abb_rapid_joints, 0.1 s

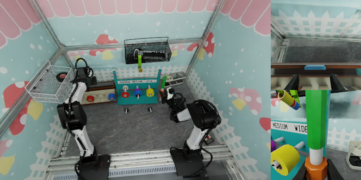R joints 7 104 28 81 -16 3, 428 -211 178, 93 37 7, 38 -93 -2, 31. L joints 6 117 104 -30 3 3, 568 363 210, 74 5 -67, 6 -100 0, 50. Camera -96 34 852, 64 -3 -77, -7 -100 -1
T_ROB_R: MoveAbsJ [6.8,104.4,27.8,81.1,-15.9,2.9], vmax, fine, tool0;
T_ROB_R: g_MoveTo 30.6;
T_ROB_L: MoveAbsJ [5.8,116.8,104.4,-29.5,2.6,2.6], vmax, fine, tool0;
T_ROB_L: g_MoveTo 49.8;

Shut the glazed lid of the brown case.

T_ROB_R: MoveAbsJ [6.8,104.4,27.8,81.1,-15.9,2.7], vmax, fine, tool0;
T_ROB_R: g_MoveTo 0.0;
T_ROB_L: g_MoveTo 50.2;
